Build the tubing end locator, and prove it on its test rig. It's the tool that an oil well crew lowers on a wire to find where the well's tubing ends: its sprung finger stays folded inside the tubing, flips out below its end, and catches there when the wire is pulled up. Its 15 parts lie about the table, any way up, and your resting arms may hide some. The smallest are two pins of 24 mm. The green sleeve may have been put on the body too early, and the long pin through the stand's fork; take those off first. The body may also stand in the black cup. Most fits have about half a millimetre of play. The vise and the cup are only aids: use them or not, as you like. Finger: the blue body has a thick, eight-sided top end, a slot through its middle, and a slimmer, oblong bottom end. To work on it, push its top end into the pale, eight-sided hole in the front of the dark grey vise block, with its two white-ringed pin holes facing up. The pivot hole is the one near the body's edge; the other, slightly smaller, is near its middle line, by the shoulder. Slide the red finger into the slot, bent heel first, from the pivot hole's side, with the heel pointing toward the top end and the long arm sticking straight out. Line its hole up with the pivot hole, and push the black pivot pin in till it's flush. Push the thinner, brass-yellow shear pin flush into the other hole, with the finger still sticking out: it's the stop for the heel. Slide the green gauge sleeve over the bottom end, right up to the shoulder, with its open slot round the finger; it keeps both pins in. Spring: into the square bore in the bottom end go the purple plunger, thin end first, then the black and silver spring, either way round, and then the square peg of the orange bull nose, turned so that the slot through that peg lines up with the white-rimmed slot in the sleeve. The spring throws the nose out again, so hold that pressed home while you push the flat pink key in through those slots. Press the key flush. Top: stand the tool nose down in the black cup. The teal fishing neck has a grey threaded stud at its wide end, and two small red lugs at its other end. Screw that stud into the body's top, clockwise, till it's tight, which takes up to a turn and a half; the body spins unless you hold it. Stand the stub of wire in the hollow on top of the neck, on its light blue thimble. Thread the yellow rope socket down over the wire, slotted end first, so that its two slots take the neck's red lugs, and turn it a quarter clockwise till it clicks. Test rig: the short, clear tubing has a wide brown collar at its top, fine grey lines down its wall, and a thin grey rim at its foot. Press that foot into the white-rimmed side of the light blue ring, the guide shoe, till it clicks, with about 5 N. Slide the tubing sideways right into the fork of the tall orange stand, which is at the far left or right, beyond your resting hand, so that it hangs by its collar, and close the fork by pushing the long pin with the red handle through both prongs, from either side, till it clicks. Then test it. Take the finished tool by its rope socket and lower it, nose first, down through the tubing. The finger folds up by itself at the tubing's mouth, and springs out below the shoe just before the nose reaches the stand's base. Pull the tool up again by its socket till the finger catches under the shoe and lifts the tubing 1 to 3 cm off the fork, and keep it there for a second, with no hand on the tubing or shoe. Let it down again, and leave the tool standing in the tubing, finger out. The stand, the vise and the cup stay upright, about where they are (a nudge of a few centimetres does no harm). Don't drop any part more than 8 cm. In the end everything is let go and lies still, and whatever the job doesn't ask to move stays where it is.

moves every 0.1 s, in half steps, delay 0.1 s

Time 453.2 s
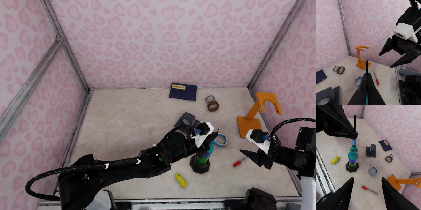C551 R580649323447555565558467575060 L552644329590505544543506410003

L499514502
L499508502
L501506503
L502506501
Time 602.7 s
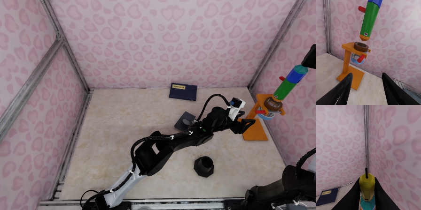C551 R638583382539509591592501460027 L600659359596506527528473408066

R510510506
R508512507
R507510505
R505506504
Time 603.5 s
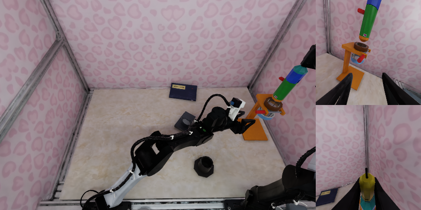C551 R638584383540509591592501460027 L600659359596506527528473408066

hold
hold
hold
hold
hold
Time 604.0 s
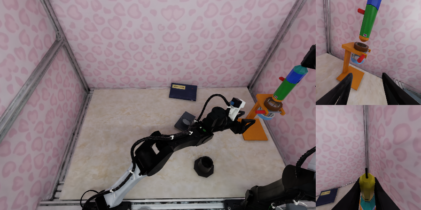C551 R639584383540509591592501460027 L600659359596506527528473408066

hold
hold
hold
hold
hold
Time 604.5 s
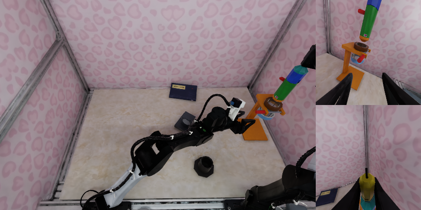C551 R639584383540509591592501460027 L600659359596506527528473408066

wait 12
R500506500
R502514501
R503522499
R502518494
R496504483506500496490
R490488477510498496490
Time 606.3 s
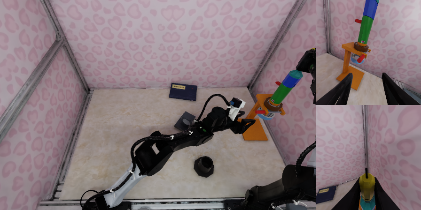C551 R641593386540515590591501459027 L600659359596506527528473408066

R486480471513498494490
R485476472516498493490
R486482475513498494490
R487488480510498496490
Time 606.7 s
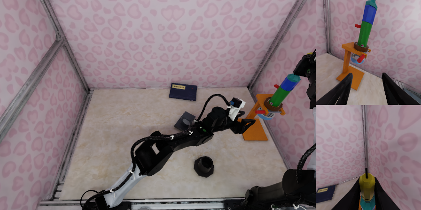C551 R641597385541514590591501459027 L600659359596506527528473408066

R488494482510498496490
R488500482510498496490
R489506480510498496490
R489506480510498496490
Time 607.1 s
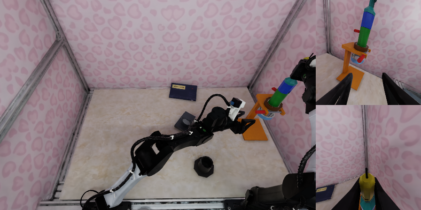C551 R641601385541514590591500459027 L600659359596506527528473408066

R489504480510498496490
R488504482512498496490
R488504482512498496490
R490506483512498496490
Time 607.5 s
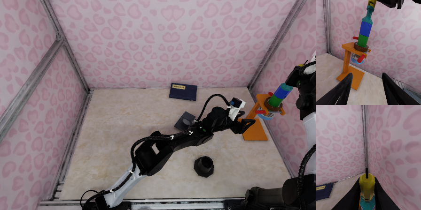C551 R640610385541514590591500459027 L600659359596506527528473408066

R490502483512498496490
R490500483510498496490
R489498485510498496490
R489496485510498496490
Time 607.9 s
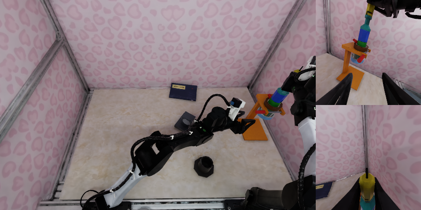C551 R640616385541513590591500459027 L600659359596506527528473408066

R491496485510498497490
R493500486508498497490
R492506488505498498490
R491514490
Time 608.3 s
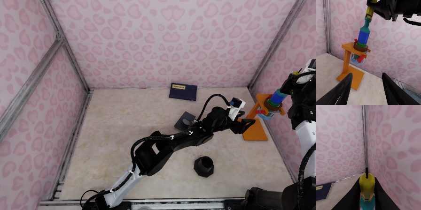C551 R640617384541510591591500459027 L600659359596506527528473408066

R493528491
R494542493
R494554498
R496562498
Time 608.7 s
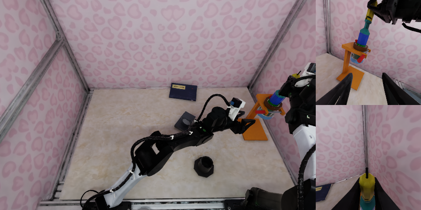C551 R640620383541507591591501459027 L600659359596506527528473408066

R494552498
R495538496
R495526496505498498490
R496526494507498499490
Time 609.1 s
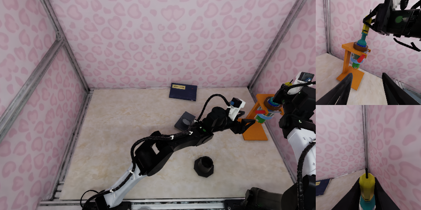C551 R640632384540512591591500459027 L600659359596506527528473408066

R496528494505498498490
R495530496505498498490
R495528496505498498490
R495528496505498498490
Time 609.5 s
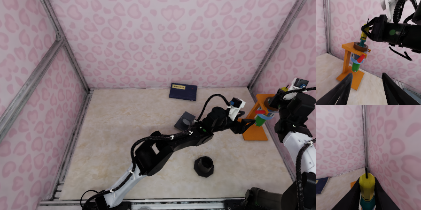C551 R640639383540511591591500459027 L600659359596506527528473408066

R495518496
R496518498
R496518500
R496524500
